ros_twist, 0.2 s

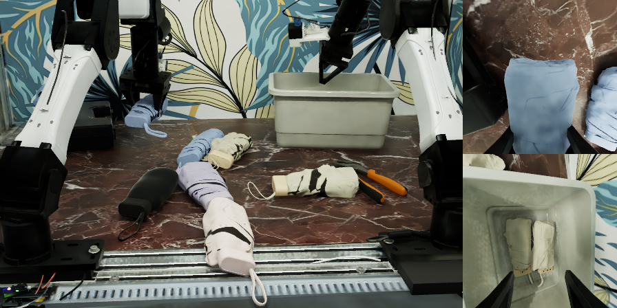R 538 -227 173, 38 25 -89, 92 -18 34, 64. L 510 182 92, 20 3 -98, -25 -97 -8, 48. Camera -663 61 416, 94 -6 -35, -6 -100 0

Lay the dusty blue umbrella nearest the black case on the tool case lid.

right_twist: {linear: {x: -0.042, y: 0.104, z: 0.018}, angular: {x: 0.17, y: 0.15, z: -0.64}}
right_gripper: {position: 0.065}
left_twist: {linear: {x: 0.009, y: 0.071, z: 0.060}, angular: {x: 0.02, y: -0.11, z: -0.48}}
left_gripper: {position: 0.005}
